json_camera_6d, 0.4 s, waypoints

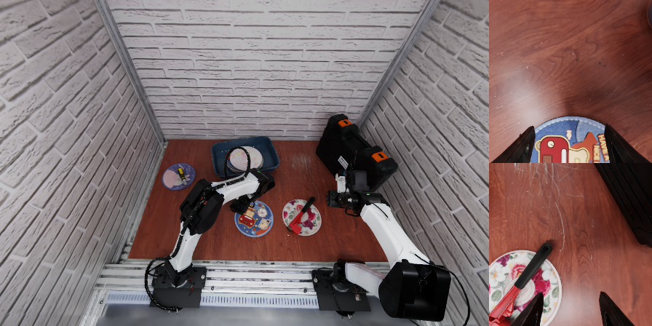R 386 153 841, 5 15 99, 99 8 -6, 55. L -35 187 902, -42 43 80, 44 -68 59, 70. Camera 886, 1 -63 -78
{"right": {"position": [0.386, 0.153, 0.841], "rotation": [0.089, -0.985, 0.145, 0.995, 0.081, -0.063], "gripper": 0.055}, "left": {"position": [-0.035, 0.187, 0.902], "rotation": [-0.795, -0.598, -0.096, 0.438, -0.678, 0.591], "gripper": 0.070}}

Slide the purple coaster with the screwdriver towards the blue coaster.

{"right": {"position": [0.386, 0.153, 0.841], "rotation": [0.089, -0.986, 0.144, 0.995, 0.081, -0.063], "gripper": 0.055}, "left": {"position": [-0.032, 0.170, 0.890], "rotation": [-0.812, -0.577, -0.086, 0.443, -0.705, 0.554], "gripper": 0.070}}
